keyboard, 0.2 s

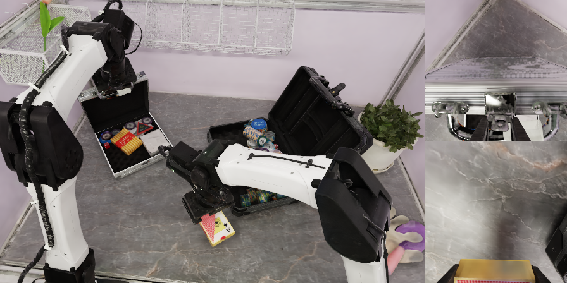R -11 650 330, -5 100 9, 88 0 48, 64. L -275 478 622, -29 84 46, 86 1 52, 22. Camera 721, 0 75 66, 100 0 0

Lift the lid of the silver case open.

R> f12 s3 k1 l1 x11 L> a5 r8 w17 i1 q1 l1 x19
